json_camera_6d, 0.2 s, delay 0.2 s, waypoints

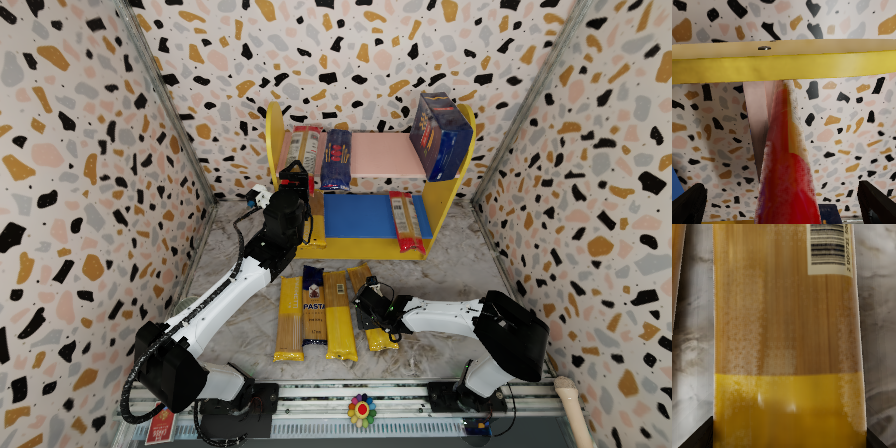R 118 287 893, -9 23 97, 98 -13 13, 78. L -97 -115 711, 1 -77 63, 2 -63 -77, 94. Camera 880, 1 -65 -76
{"right": {"position": [0.118, 0.287, 0.893], "rotation": [-0.155, -0.964, 0.214, 0.983, -0.130, 0.126], "gripper": 0.078}, "left": {"position": [-0.097, -0.115, 0.711], "rotation": [-1.000, -0.024, -0.010, 0.023, -0.632, -0.775], "gripper": 0.094}}

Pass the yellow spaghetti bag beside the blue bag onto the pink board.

{"right": {"position": [0.121, 0.272, 0.867], "rotation": [-0.172, -0.957, 0.235, 0.983, -0.151, 0.105], "gripper": 0.038}, "left": {"position": [-0.099, -0.081, 0.685], "rotation": [-0.999, -0.027, -0.017, 0.030, -0.635, -0.772], "gripper": 0.095}}
